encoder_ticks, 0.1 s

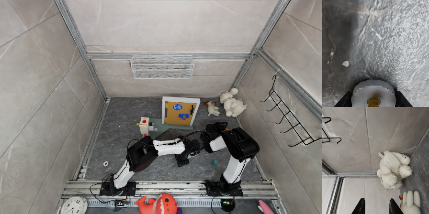R joints 16 106 27 78 75 92, 354 -376 148, 51 -86 0, 0 0 -100, 32. L joints -67 123 88 -54 0 7, 160 -67 18, 1 -2 -100, -96 -29 0, 52. Camera -120 63 901, 64 0 -77, 0 -100 0
2227,3258,2352,2932,2904,3097,32,1289,3443,3046,1431,2045,2126,52

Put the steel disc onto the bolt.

2227,3258,2352,2932,2904,3097,30,1288,3443,3029,1450,2044,2124,11
